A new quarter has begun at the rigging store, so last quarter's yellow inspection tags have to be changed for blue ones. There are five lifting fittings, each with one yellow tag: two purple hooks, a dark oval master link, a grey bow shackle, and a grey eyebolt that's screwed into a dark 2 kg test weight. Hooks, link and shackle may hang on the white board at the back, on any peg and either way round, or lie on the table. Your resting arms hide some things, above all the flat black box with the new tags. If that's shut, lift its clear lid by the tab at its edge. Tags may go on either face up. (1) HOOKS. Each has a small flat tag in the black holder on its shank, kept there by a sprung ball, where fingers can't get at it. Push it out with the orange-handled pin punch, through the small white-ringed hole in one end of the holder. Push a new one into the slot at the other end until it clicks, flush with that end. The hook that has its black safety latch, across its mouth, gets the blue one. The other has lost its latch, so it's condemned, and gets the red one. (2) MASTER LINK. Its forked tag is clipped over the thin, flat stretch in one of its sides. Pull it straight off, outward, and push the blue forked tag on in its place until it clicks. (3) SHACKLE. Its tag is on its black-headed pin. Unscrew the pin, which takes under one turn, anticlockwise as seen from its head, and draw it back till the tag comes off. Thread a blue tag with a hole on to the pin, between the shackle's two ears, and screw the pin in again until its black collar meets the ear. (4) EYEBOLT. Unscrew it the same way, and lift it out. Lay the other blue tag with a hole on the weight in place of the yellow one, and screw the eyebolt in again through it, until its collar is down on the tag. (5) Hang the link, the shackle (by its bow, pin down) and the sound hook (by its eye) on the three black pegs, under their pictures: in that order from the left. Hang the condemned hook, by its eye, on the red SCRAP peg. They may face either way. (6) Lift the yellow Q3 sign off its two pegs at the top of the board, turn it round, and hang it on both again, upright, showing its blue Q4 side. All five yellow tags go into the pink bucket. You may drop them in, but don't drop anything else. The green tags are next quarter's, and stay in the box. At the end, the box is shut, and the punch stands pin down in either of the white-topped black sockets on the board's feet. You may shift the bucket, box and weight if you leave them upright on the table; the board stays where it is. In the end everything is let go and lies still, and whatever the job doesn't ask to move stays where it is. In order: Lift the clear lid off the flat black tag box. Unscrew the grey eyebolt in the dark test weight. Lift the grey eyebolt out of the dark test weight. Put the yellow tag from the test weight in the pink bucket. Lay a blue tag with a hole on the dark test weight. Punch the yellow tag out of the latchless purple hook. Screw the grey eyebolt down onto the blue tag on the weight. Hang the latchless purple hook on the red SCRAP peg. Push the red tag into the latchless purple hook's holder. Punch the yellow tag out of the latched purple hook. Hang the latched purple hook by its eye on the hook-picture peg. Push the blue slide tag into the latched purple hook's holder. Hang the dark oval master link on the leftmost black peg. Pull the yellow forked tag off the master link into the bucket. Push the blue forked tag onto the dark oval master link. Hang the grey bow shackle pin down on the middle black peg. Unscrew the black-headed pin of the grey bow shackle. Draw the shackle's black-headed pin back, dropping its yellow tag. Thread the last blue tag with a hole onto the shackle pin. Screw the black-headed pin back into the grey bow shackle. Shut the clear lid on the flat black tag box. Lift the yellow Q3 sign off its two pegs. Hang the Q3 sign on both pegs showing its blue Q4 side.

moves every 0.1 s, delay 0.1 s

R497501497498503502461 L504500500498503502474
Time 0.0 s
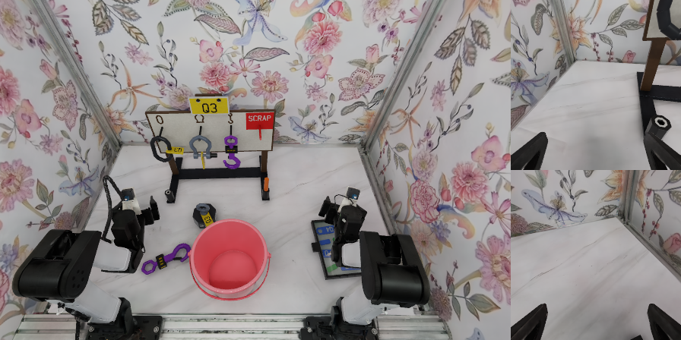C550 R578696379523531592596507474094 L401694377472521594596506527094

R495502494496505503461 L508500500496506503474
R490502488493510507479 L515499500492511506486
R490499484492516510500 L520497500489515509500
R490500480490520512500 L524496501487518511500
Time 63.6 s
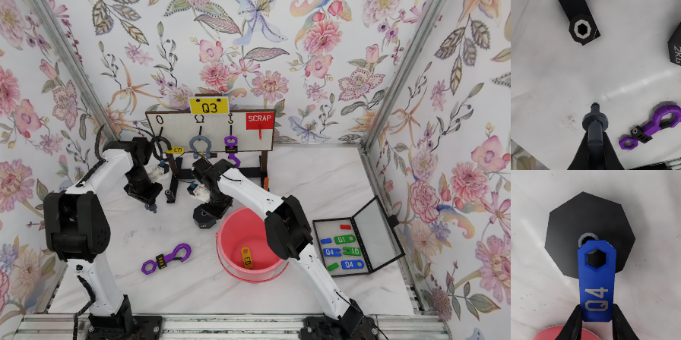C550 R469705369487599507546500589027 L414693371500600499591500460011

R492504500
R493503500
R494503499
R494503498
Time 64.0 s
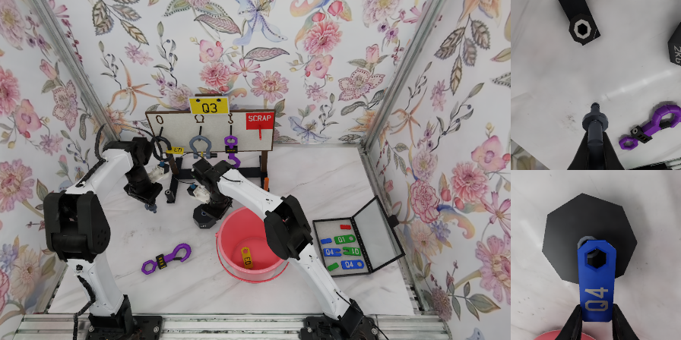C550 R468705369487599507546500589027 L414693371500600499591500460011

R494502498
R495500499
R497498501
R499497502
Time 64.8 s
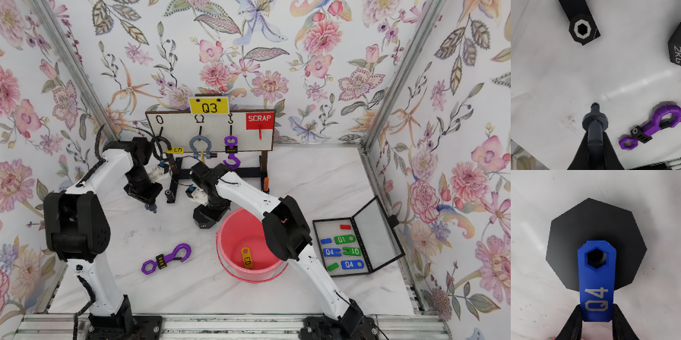C550 R467707368486599508547500588027 L414693371500600499591500460011

R501496501
R501496501
R501496501
R501496501
R500497500
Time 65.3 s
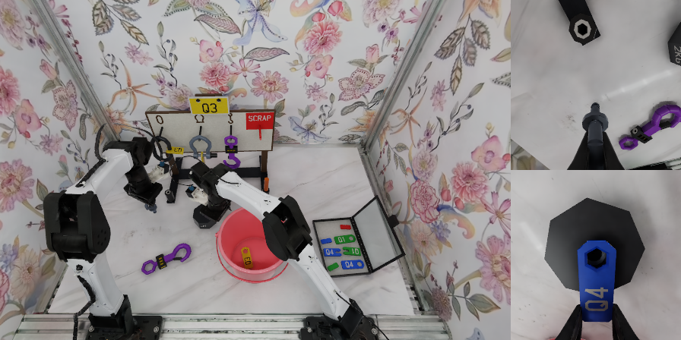C550 R467706368486599509547499588027 L414693371500600499591500460011

hold
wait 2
R500503499
R500506498
R499507498
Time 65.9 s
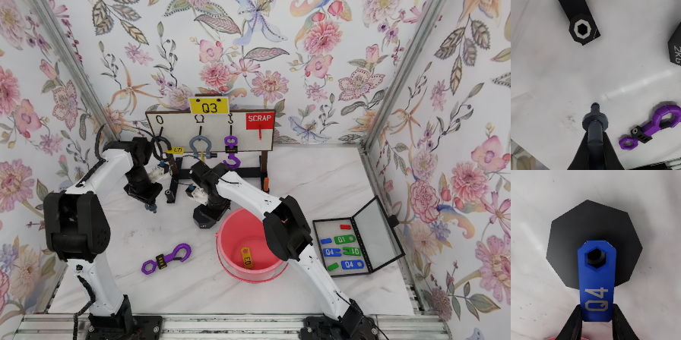C550 R467706368486599509547499588027 L414693371500600499591500460011

R499506498
R497503500
R497502500
R497501500
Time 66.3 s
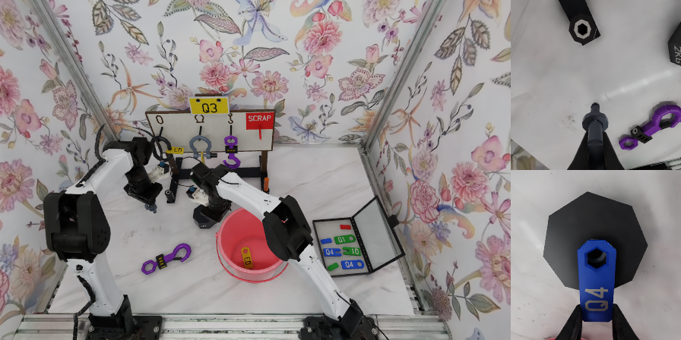C550 R467707368487599508547499588027 L414693371500600499591500460011

R497503500499500499490
R497504500498500498490
R498504500497500498490
R499510498497500497490
R503520495495500496490
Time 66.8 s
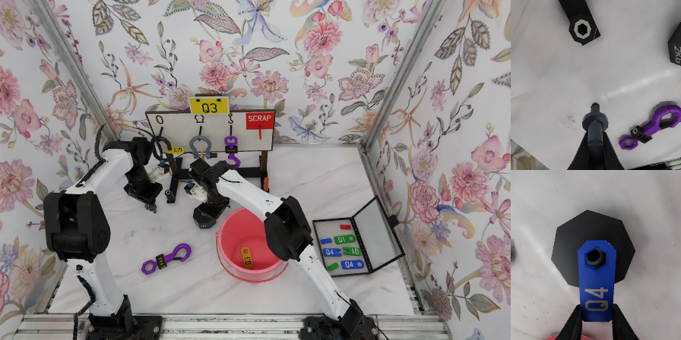C550 R465702369483598511547498588027 L414693371500600499591500460011

R504523494494500495490
R503523495495500495490
R503521495495500496490
R501512497497500498490
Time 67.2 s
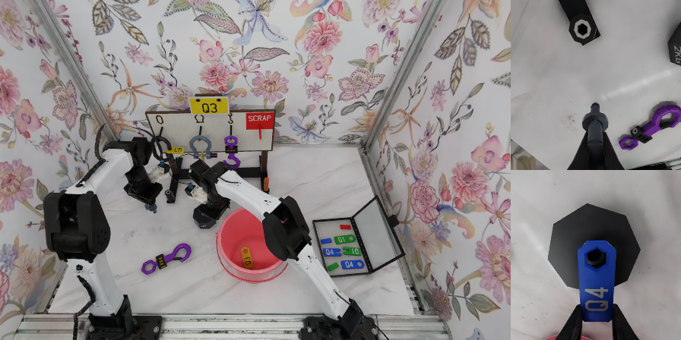C550 R467708368488599507547500588027 L414693371500600499591500460011

hold
hold
hold
hold
hold
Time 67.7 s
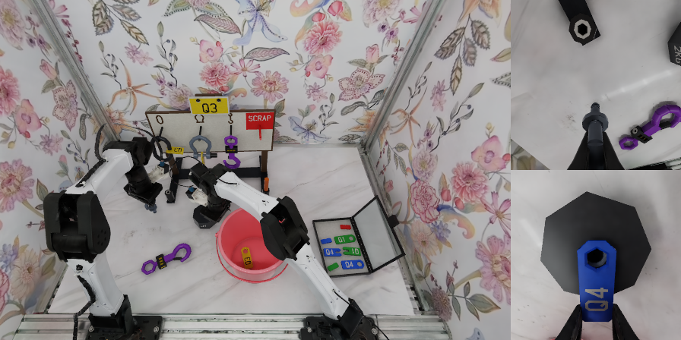C550 R467708368488599506547500588027 L414693371500600499591500460011

hold
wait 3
R500500501500500500517
R500500501500500500517
R500500500500500500515
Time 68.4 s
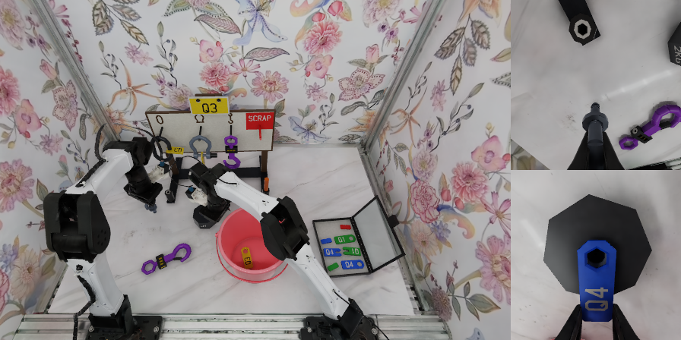C550 R466708368487599506547500588043 L414693371500600499591500460011

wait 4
R501501499
R501497499
R501494499
R502479503501500500500
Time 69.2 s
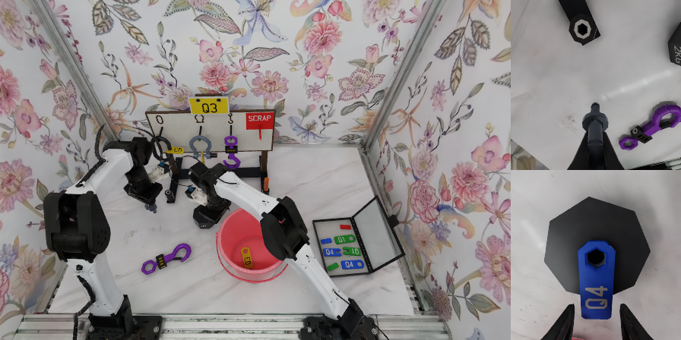C550 R467708368488599506547501588043 L414693371500600499591500460011

R502465507502500502500
R506458515504498505500 L509498500500502499500
R514460520505495507500 L517496501500504499500
R519468521504494507500 L521495501500505500500
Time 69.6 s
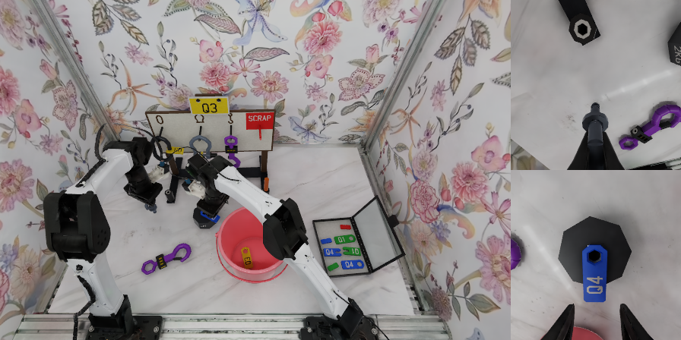C550 R465698370483598509546500589043 L414693371500600499591500459011

R528467522503494508500 L532491502500508499500
R533461520503493511500 L540489502500510499500
R535457518503492513500 L544489501500511499500
R536457516504493513500 L546492499499512499500
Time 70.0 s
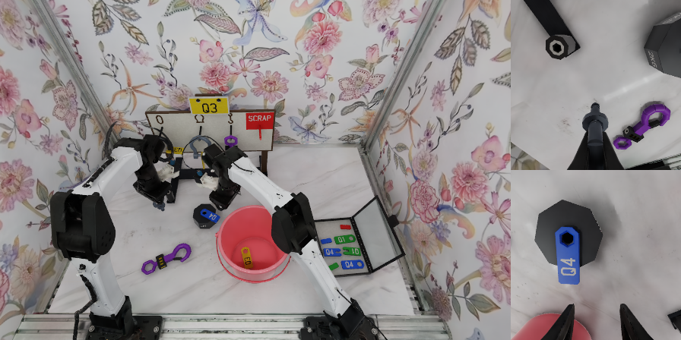C550 R477695376479598505544505590043 L425689372500600501586500449011

R536461514504494513500 L545494498498513499500
R537467509503494511500 L544495498498513499500
R525473505503494509500 L532497497498509499500
R526474505504495509500 L532499498498509499500
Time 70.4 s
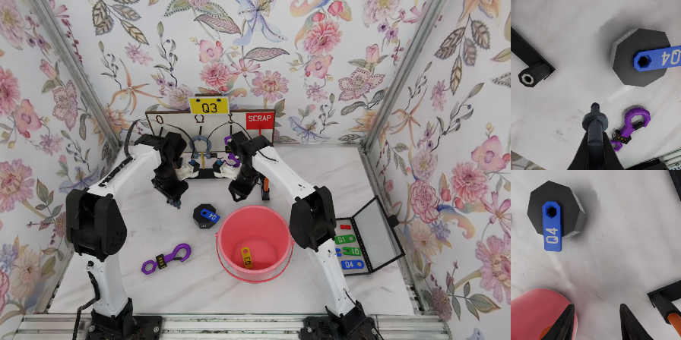C550 R490689380471596503543510590043 L439687371500600501578500437011

R530474504505495508500 L536501499498510499500
R537473504505496508500 L543502501499512498500
R529472507507497508500 L535502499499510498500
R530473510509496507500 L529505498498508498500
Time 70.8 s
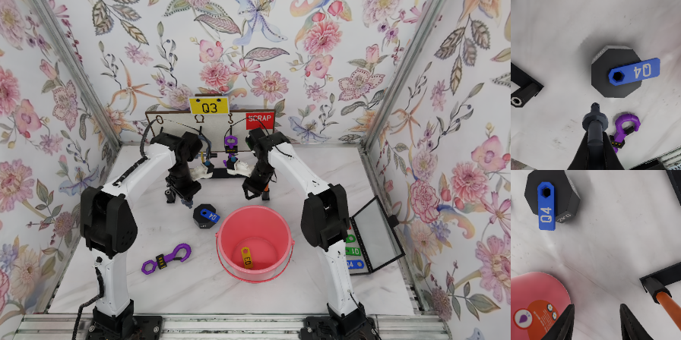C550 R500686381467594502542513590043 L449688372500600500571500430011

R531476510510494506500 L523506500498506499500
R536478511510494506500 L523509503499506499500
R528479510509495505500 L519508501499505499500
R522485516511493505500 L515507499499504499500
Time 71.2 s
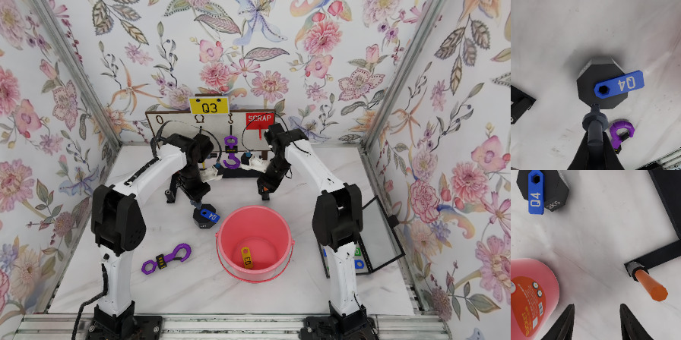C550 R511684385464593505541511591043 L454690372500600498568499427011

R514491519511490505500 L510505501500503498500
R510494520511488505500 L507505502
R510497520510489504500 L507506502
R509499519508492503500 L507506501
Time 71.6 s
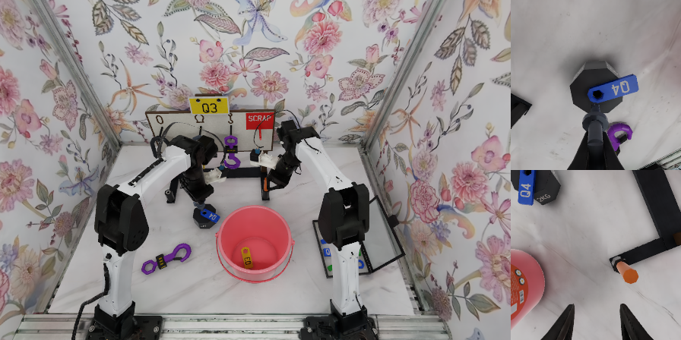C550 R515684389461592508533506594043 L456691372500600499567499426011

R503502517506492503500 L506506500
R498502515505493503500 L505506499
R496502513505494503500 L505506498
R497502512504495503500 L505506498
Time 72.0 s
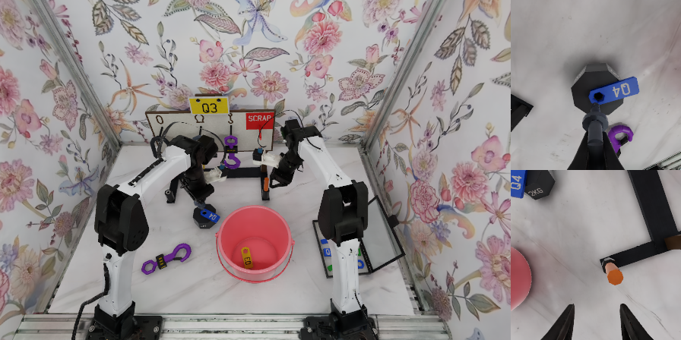C550 R516686392460591508528504596043 L456691372501600500567499426011

R498501512504495503500 L504505499
R498500512504495503500 L503504499
R499500511504496503500 L502502500
R500498509504497503500
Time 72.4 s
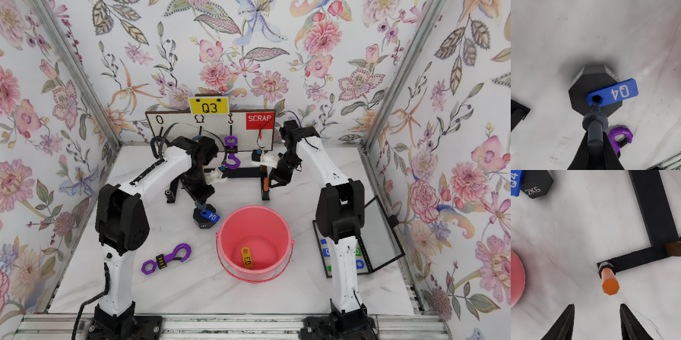C550 R515689394459591507525503597043 L456692372501600499566498425011

R500496508504498503500
R500495507504498503500
R501495507503498502500
R501495506503498502500
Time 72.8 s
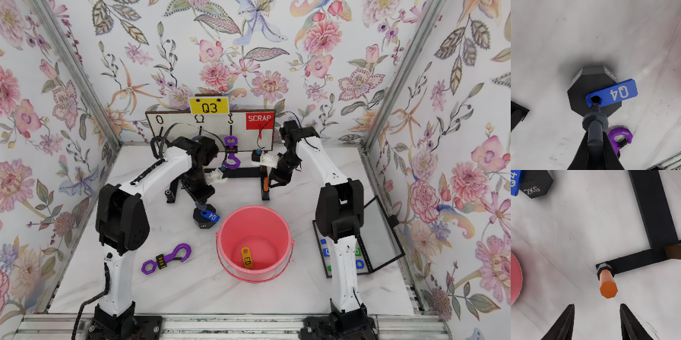C550 R515689394459591508524503597043 L457692372501600498566498425011

R501495506503499502500
R501497503
R500497502
R500498501
